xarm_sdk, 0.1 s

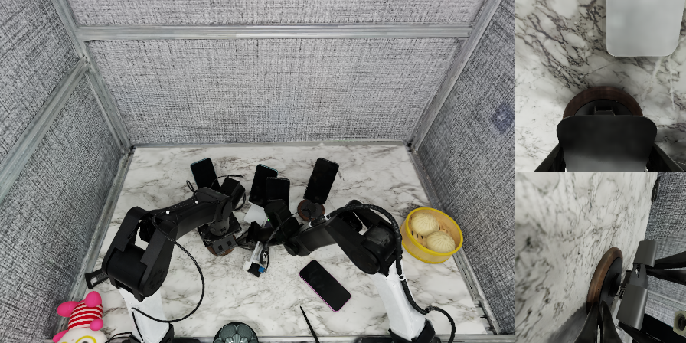R 306 120 19, 7 88 -48, 4 48 88, 0. L 319 173 44, 19 8 -98, 47 -88 2, 67. Camera -140 57 896, 64 0 -77, -1 -100 -1
right.set_servo_cartesian([306.5, 119.6, 18.8, 118.6, -0.1, 175.3])
right.set_gripper_position(0)
left.set_servo_cartesian([319.3, 173.3, 44.5, 179.0, -11.8, 28.1])
left.set_gripper_position(618)

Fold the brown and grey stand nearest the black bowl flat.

right.set_servo_cartesian([305.9, 101.8, 30.6, 118.4, -0.4, 175.4])
left.set_servo_cartesian([297.3, 179.8, 16.7, 183.1, -7.8, 27.5])
left.set_gripper_position(479)
